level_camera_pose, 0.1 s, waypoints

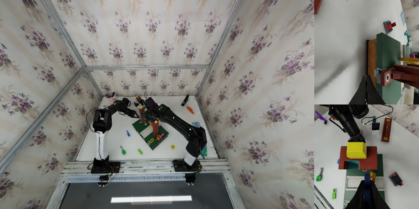R -81 653 447, -41 80 45, 74 0 68, 9. L -188 831 543, 73 68 -9, 53 -64 -56, 0. Camera 883, 0 76 65, 100 0 0
R480663362459580545574500568009 L453708386573568491553436444000

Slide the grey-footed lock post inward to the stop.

R480663362459580545574500568000 L454704385575565491550434444000
